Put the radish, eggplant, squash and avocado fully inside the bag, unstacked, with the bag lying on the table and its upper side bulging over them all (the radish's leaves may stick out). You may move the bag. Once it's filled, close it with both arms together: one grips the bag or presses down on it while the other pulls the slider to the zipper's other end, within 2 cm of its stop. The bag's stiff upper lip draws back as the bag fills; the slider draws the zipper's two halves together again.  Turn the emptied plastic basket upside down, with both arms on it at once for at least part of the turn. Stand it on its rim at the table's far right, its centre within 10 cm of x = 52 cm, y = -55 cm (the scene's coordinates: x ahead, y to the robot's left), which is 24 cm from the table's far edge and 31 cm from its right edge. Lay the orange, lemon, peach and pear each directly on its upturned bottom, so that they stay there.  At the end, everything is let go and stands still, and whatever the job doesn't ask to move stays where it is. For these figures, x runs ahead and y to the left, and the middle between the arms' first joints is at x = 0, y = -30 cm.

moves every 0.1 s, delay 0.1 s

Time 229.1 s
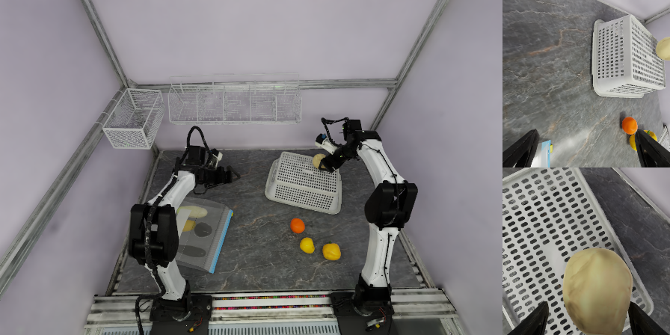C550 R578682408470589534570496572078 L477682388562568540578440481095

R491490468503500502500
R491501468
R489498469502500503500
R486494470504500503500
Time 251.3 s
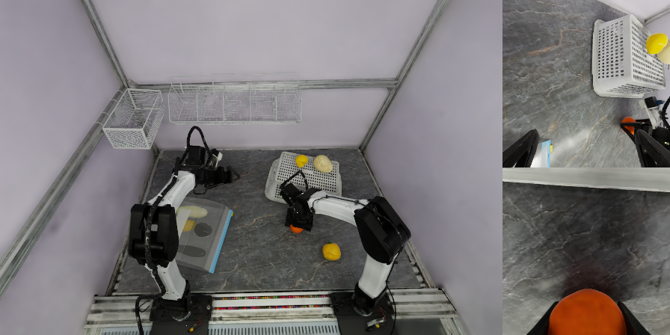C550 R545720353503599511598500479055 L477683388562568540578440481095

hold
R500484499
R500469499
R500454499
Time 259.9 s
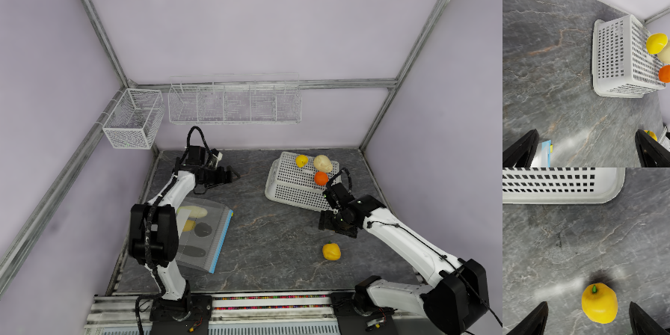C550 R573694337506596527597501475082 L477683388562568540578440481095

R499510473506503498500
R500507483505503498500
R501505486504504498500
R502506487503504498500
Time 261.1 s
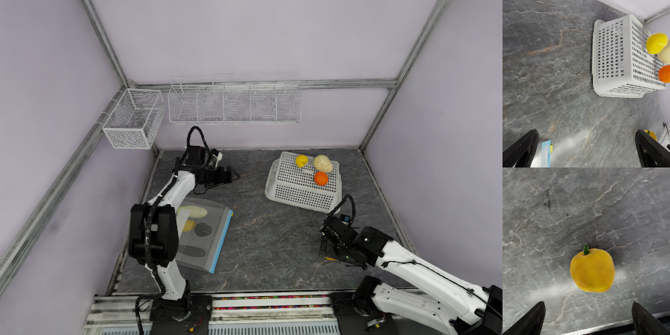C550 R572700320506595532597501477085 L477683388562568540578440481095

R502502498502502497500
R503501501502503498500
R503500503502503498500
R503500503502502497500
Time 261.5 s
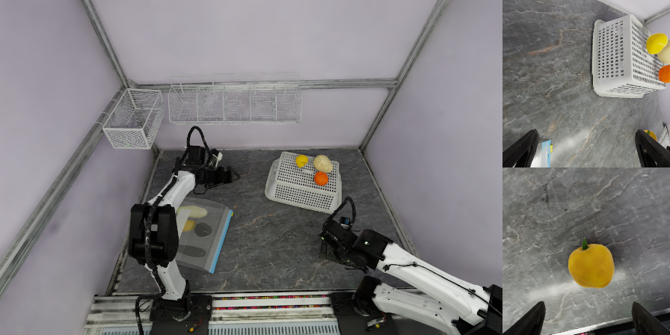C550 R572700319507595532597501477085 L477683388562568540578440481095

R502500503502502497500
R502500503502502497500
R502500503502501498500
R501500503
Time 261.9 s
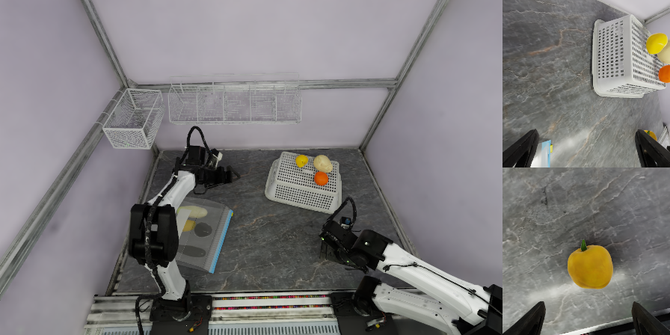C550 R573700319508594533597501475085 L477683388562568540578440481095

hold
hold
hold
hold
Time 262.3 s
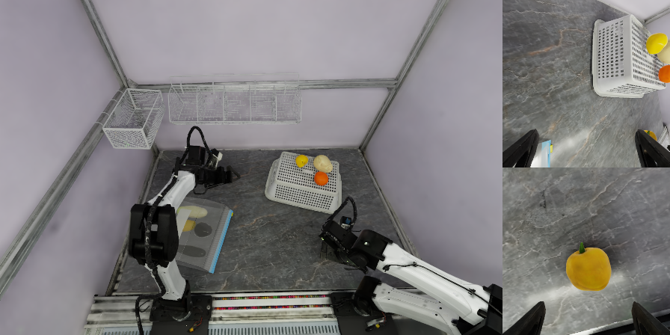C550 R573700320509594534597500475085 L477683388562568540578440481095

hold
hold
R501513506
R503527511
R504532513
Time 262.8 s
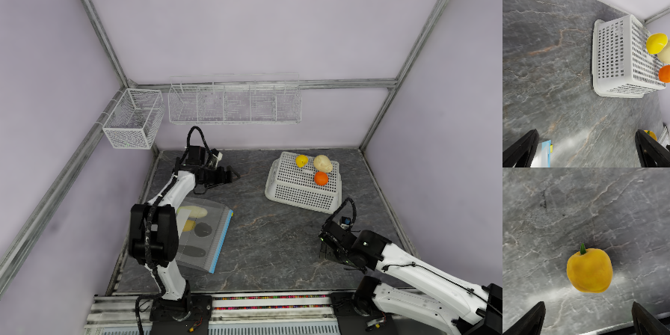C550 R574704320510594534597499474085 L477683388562568540578440481095

R500530515
R495525518502497503500
R493524518502497504500
R493523517502497505500
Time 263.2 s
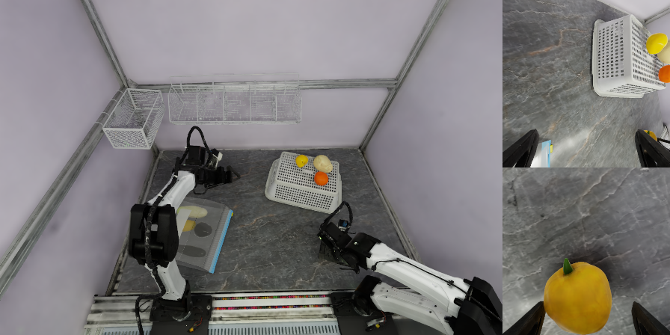C550 R577713323514594532596495473085 L477683388562568540578440481095

R492514513502497505500
R491505509502497505500
R491499507502497505495
R493499504501498504495
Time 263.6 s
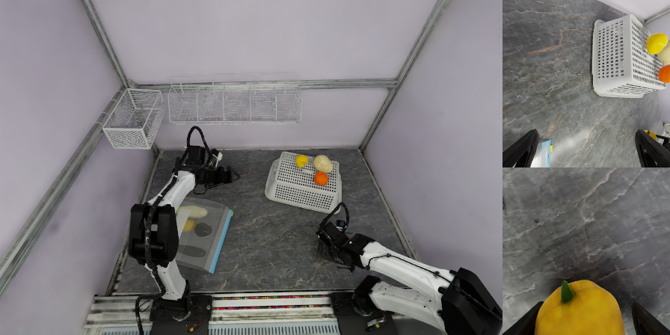C550 R576718326513593534596496474084 L477683388562568540578440481095

R495499501500498503492
R496500500499498503492
R497500500499499502494
R497500500
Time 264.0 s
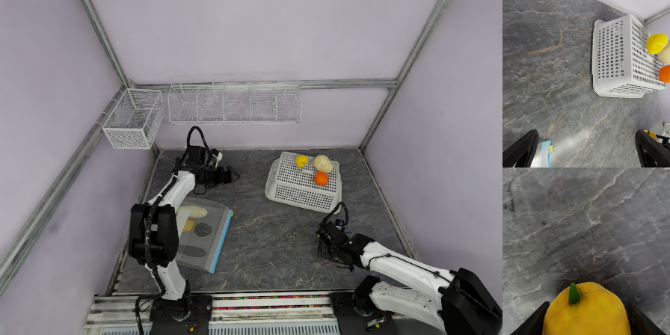C550 R575718326510593534597498475073 L477683388562568540578440481095

hold
hold
hold
R500499500500500500495
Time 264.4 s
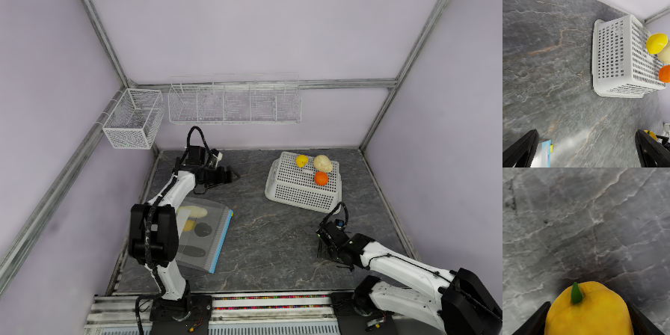C550 R575718326510594534597499475073 L477683388562568540578440481095

R500499500500500500495
R500499500500500500492
R500499500500500500492
R500499500500500500492
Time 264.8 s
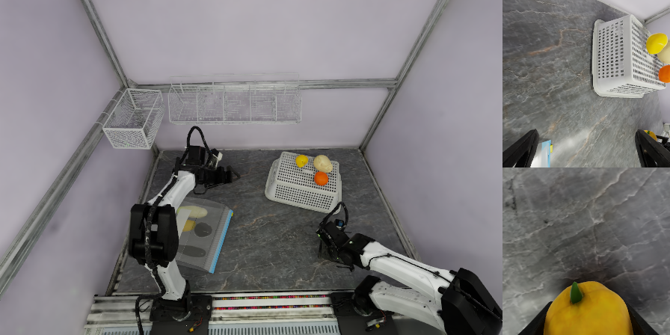C550 R575718326510594534597499475065 L477683388562568540578440481095

R500499501500500500492
R500499501500500500495
R500499500500500500495
R500484500500500500506
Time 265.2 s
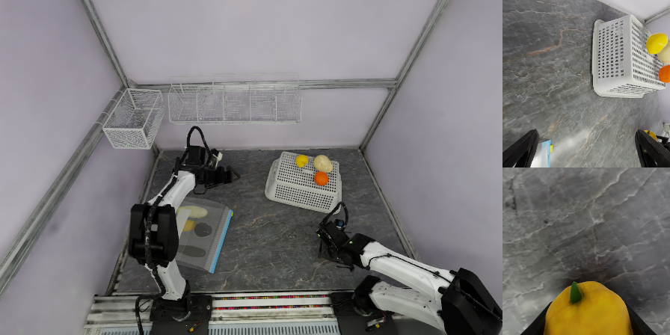C550 R575718326510594534597499475063 L477683388562568540578440481095

R500468500
R500454500
R501450499
R505470494497500498500
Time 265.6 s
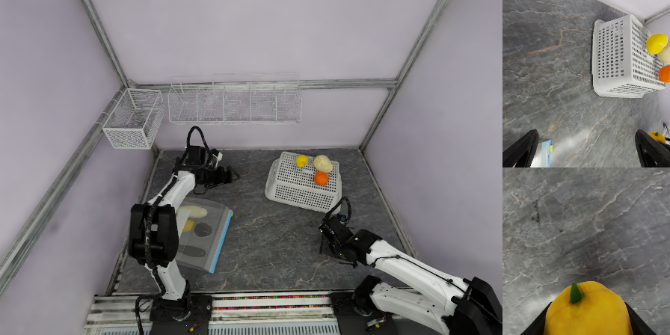C550 R573708328507593537597502475063 L477683388562568540578440481095

R507488491496500497500
R507500491496500496500
R505500495497500498500
R502499498
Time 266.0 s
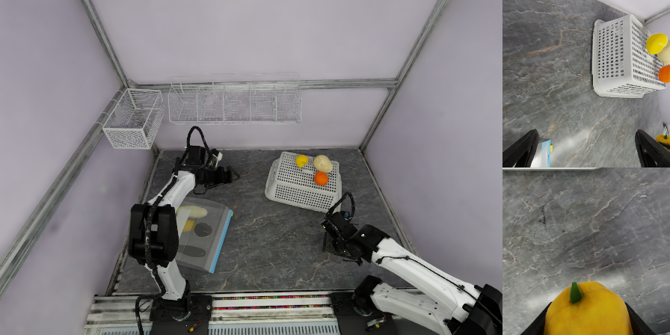C550 R575703326509594534597500475063 L477683388562568540578440481095

hold
hold
R500498501
R499498502
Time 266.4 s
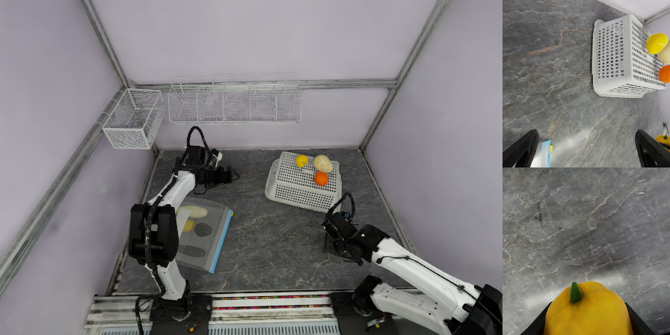C550 R575703326509594533597499475063 L477683388562568540578440481095

R499498502
hold
hold
hold
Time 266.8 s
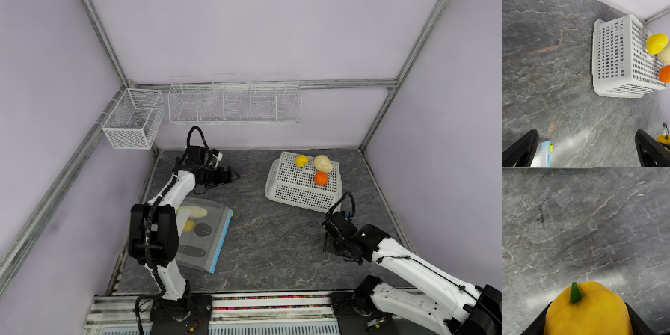C550 R575702326509594534597500475063 L477683388562568540578440481095

hold
R496496513
R491491527
R487486538
R484486542
R484486542503499501500
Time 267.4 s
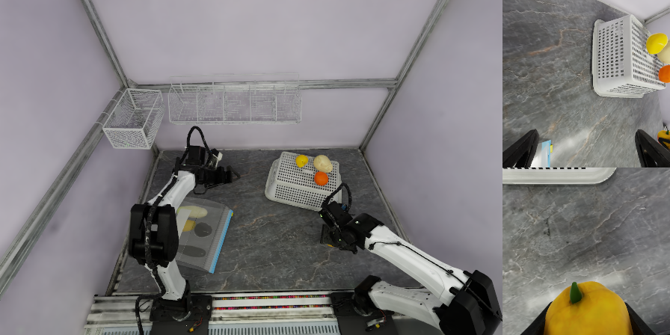C550 R573700334511594531596498474063 L477683388562568540578440481095

R484485542503499501500
R485486542
R485486542
R486486540
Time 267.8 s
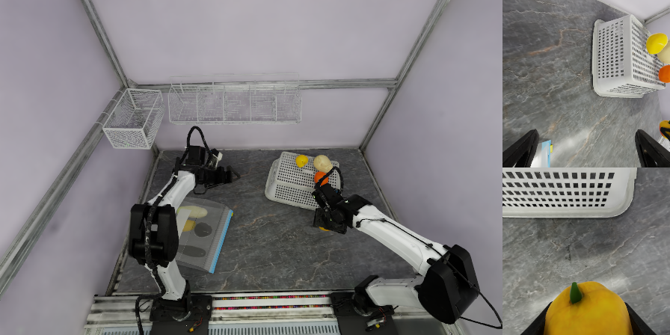C550 R568695347511594532596498474063 L477683388562568540578440481095

R486486539
R487487538
R488489536
R488489535
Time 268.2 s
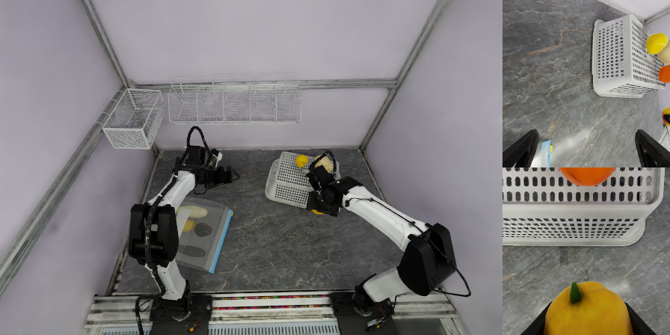C550 R563690362509593534596500474063 L477683388562568540578440481095

R488490534499500499500
R489489533
R489490534
R490490534
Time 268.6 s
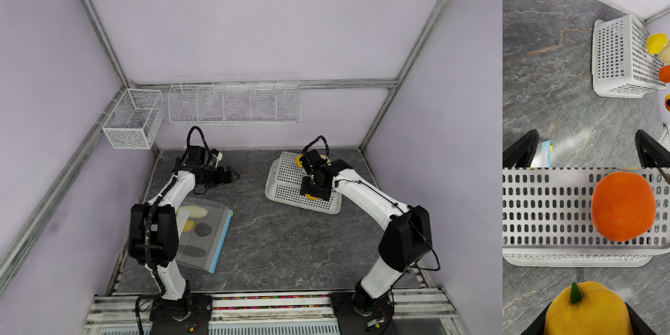C550 R558685375509593535596501474063 L477683388562568540578440481095

R491492529
R491493528497500499500
R491493528496500499500
R494495521497500499500
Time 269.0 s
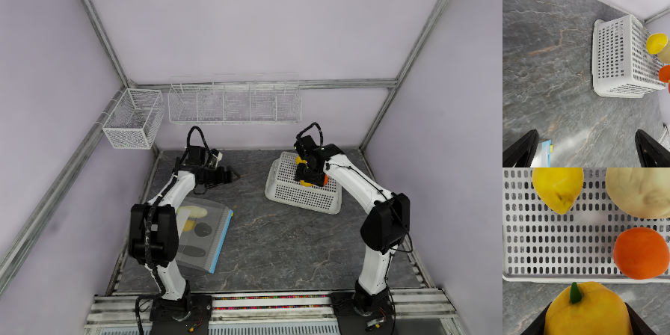C550 R553681388509593536596501473063 L477683388562568540578440481095

R494499520496500498500
R494501518495500498500
R495502515496500499500
R497514510496500498500
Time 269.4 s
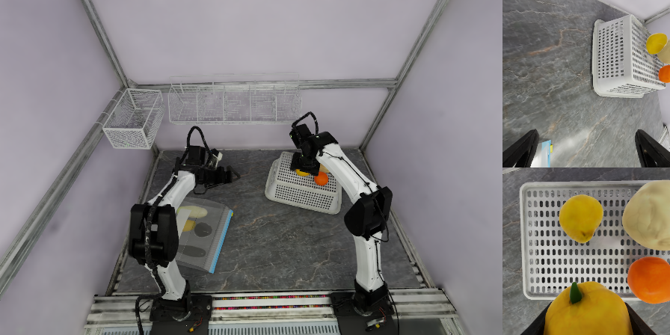C550 R550678398509593537596502473063 L477683388562568540578440481095

R500521504495500498500
R497521508497500499500
R496520510
R496517510
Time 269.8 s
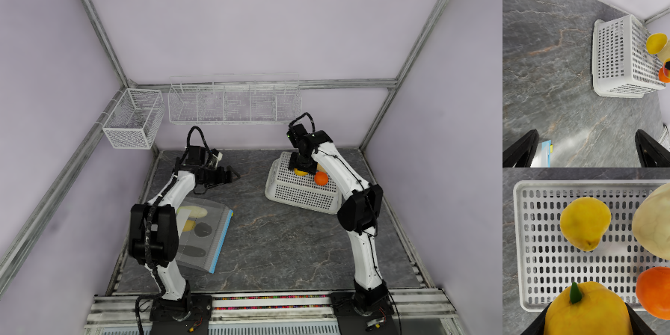C550 R549682400510594533596499473063 L477683388562568540578440481095

R496511511
R496509510
R496510508
R497512506
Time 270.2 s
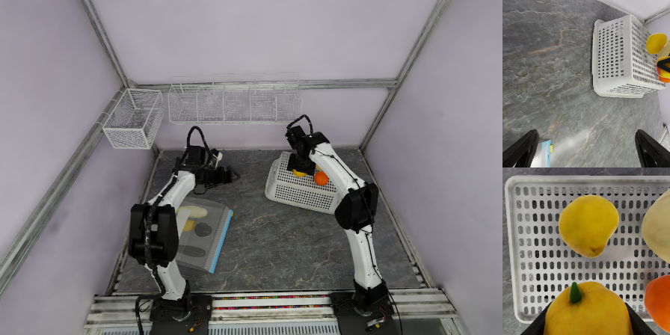C550 R549685401511594532596498473063 L477683388562568540578440481095

R497515504
R498516502
R499511502
R498507502
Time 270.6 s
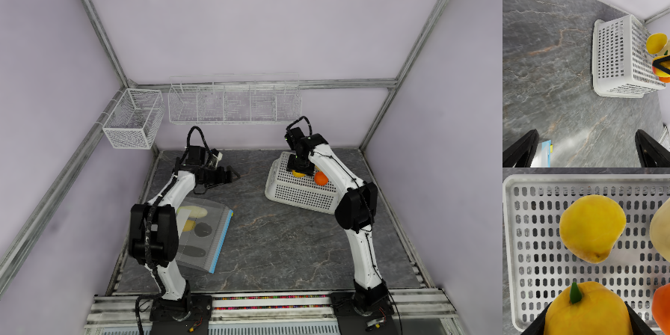C550 R549688402511594533596499473063 L477683388562568540578440481095

R499506501
R499506500
R499506500
R499502500
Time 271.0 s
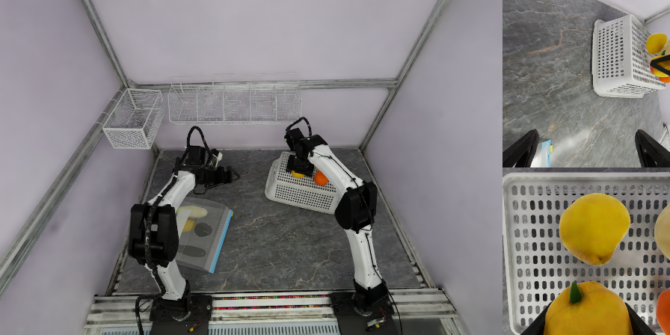C550 R548690403511594533596499473063 L477683388562568540578440481095

hold
hold
hold
hold
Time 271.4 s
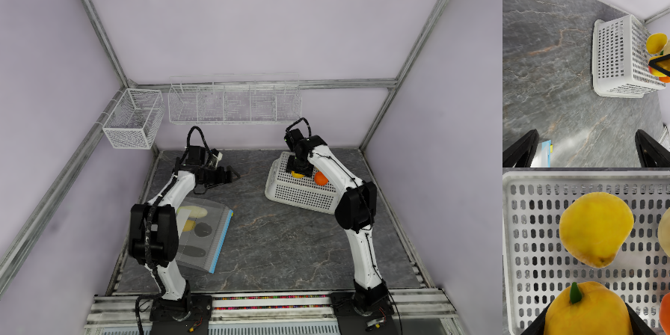C550 R548690403510594533596499473063 L477683388562568540578440481095

hold
hold
R500498499500500500514
R500498499500500500513
R500499499500500500508
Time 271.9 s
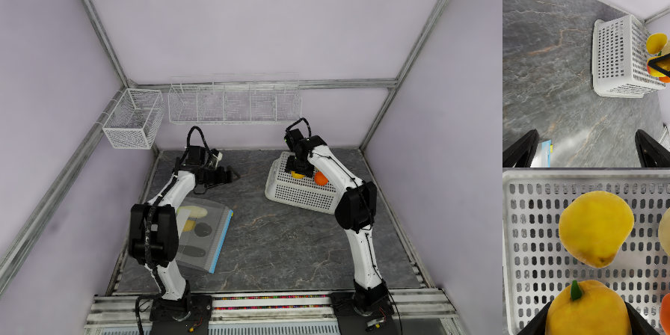C550 R548690403510594533596499473071 L477683388562568540578440481095

hold
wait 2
R500477495502500500500
R499455490504500501500
R510443478505500501500
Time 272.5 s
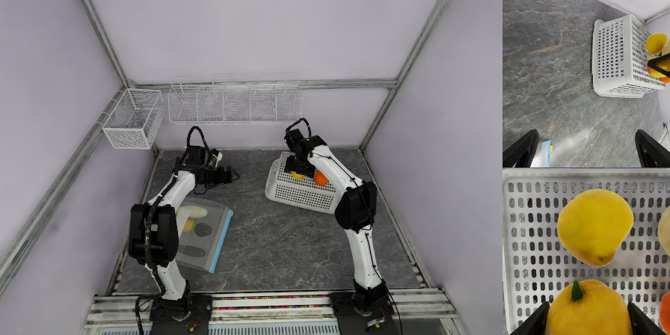C550 R549689402511594532596499473075 L477683388562568540578440481095

R521440468506501502500
R530455459503501500508
R533471462501500499508
R533487468
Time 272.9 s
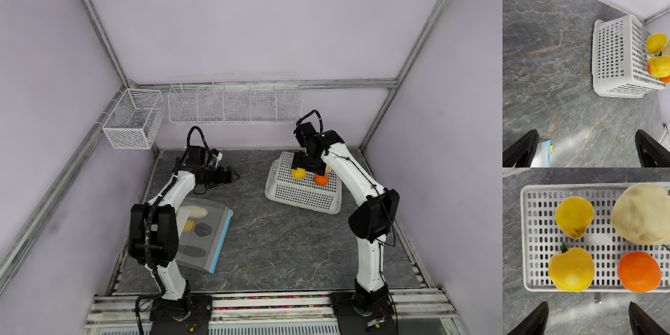C550 R555671390508592538596503473083 L477683388562568540578440481095

R533496473498500498505
R530496474
R528490475500499500500
R528487474
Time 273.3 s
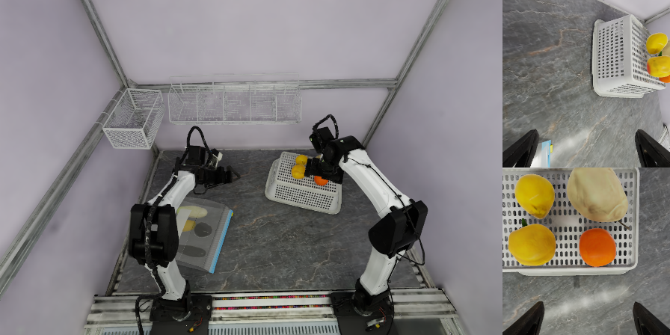C550 R566670380511594534596499472087 L477683388562568540578440481095

R529487474
R527491474500499500500
R518495483
R514497486498498499508
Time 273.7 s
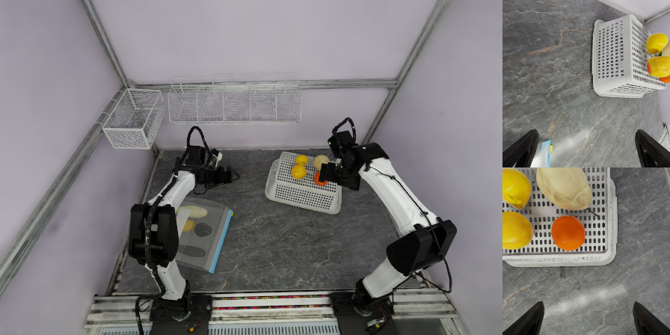C550 R575665372510593536596501471087 L477683388562568540578440481095

R513500486497498499508
R514501485497498499505
R513499485
R510498488
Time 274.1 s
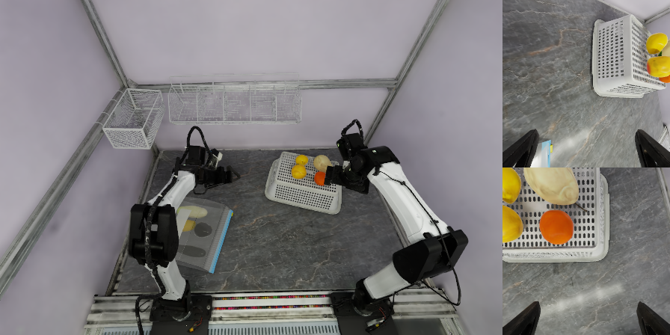C550 R579664368510593535596500472095 L477683388562568540578440481095

R508499490
R508502492
R507502492497499499500
R507501493
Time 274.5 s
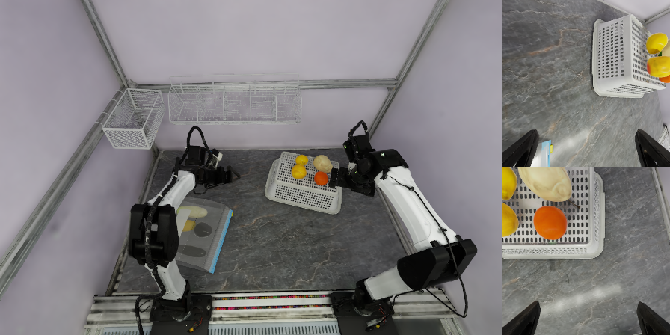C550 R582663365510593536596500472095 L477683388562568540578440481095

R507501493
R505501494
R503502496
R501502498
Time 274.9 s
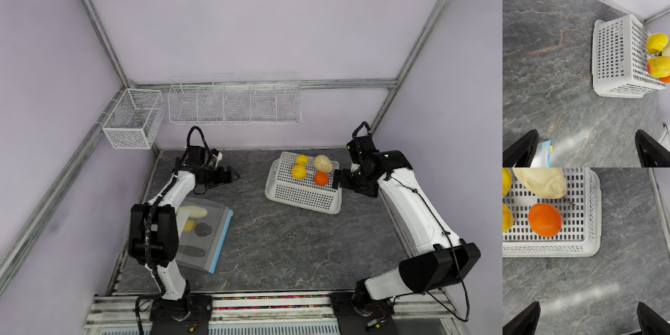C550 R584662363510593535596500473095 L477683388562568540578440481095

R501503499
R501503499
R501503499
R501503499
R501503500
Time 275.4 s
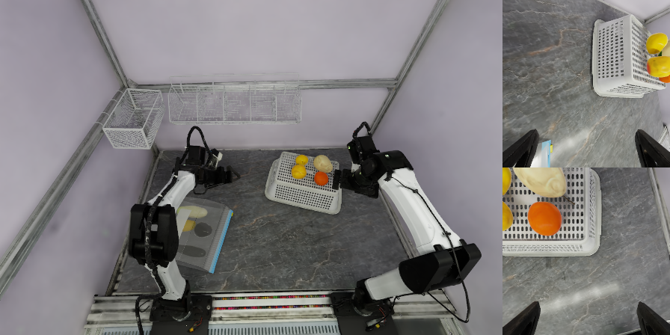C550 R584663363510593535596499473095 L477683388562568540578440481095

R500502500
R500502500
R500502500
R500502501
R500502501
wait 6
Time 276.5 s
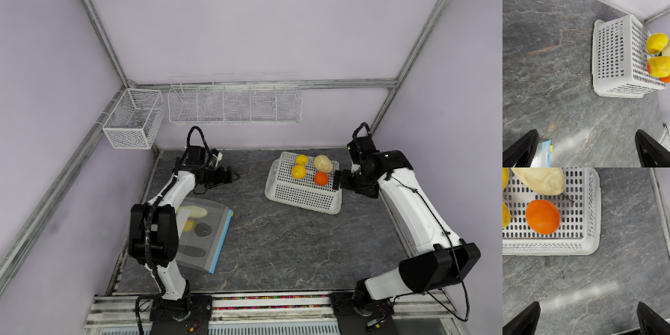C550 R584663363510594534596499473095 L477683388562568540578440481095

hold
hold
hold
hold
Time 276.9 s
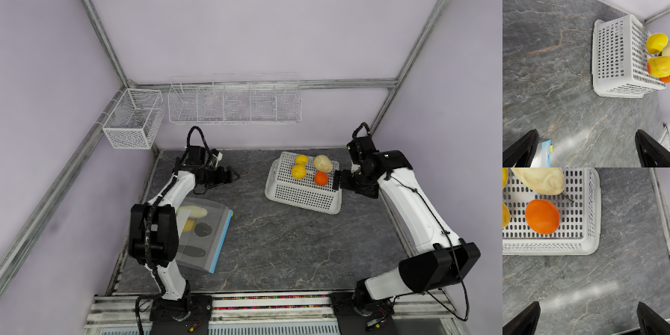C550 R584663363510594534596499473095 L477683388562568540578440481095

hold
hold
hold
hold
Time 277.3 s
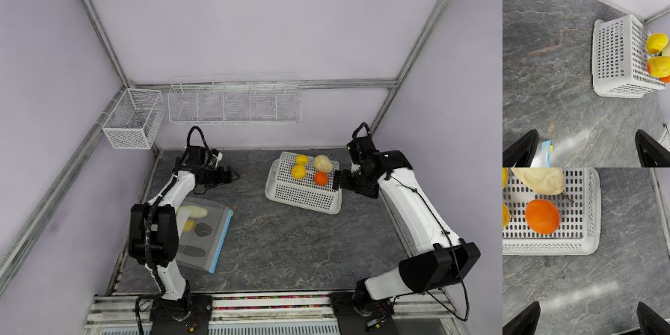C550 R584663363510594534596499473095 L477683388562568540578440481095

hold
hold
hold
hold
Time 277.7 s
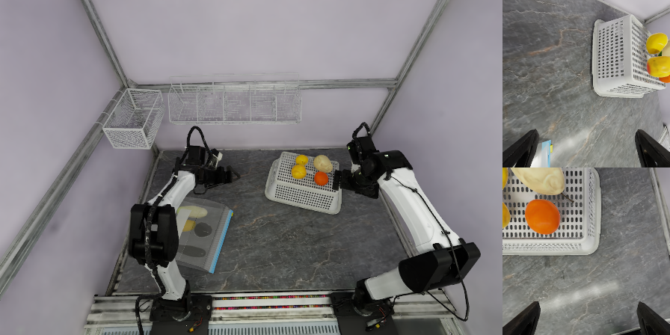C550 R584663363510594534596499473095 L477683388562568540578440481095

done
